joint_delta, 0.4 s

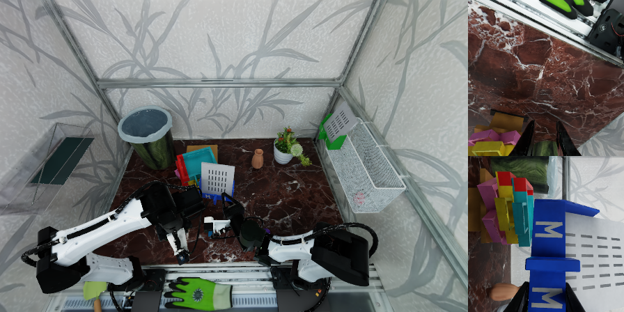R joints 67 79 19 62 40 -91, 235 -27 221, 89 46 4, -3 -4 100, 32. L joints -60 78 78 -90 -5 95, 119 132 207, 8 7 -99, -42 91 3, 21. Camera -116 -58 893, 64 -1 -77, -1 -100 0

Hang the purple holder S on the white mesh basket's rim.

R448380493370590486486 L490569551527503342501
